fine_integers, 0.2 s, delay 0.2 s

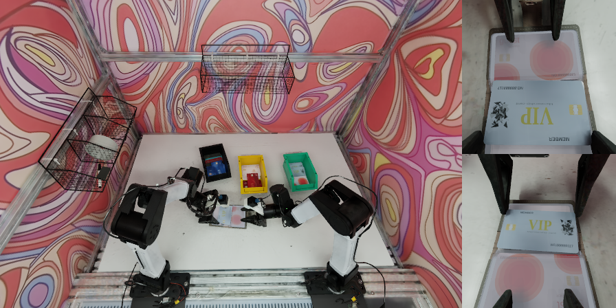R 249 3 21, 6 91 -41, 100 -7 -1, 42. L 259 110 28, -8 -65 -76, -99 14 -1, 85. Camera -130 61 878, 64 -1 -77, -1 -100 0
24861,279,2087,-15746,-14632,-10105,4238,25895,11036,2789,16651,-19155,6288,8454

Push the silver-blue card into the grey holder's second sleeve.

24392,-289,742,-16375,-14519,-9462,4346,26060,10858,2605,16790,-18991,6282,7849
